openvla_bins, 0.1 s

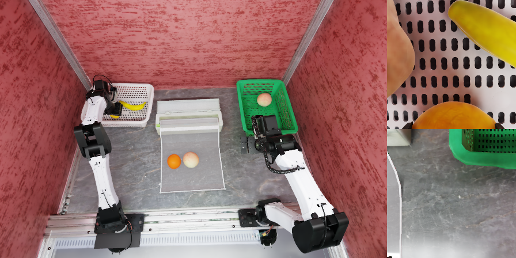R 258 66 857, -2 7 100, 100 -5 3, 90. L -438 -94 1124, -8 19 98, 99 9 6, 56. Camera 948, 0 -52 -85

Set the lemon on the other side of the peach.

128 128 128 128 128 128 254 128 128 128 128 128 128 139
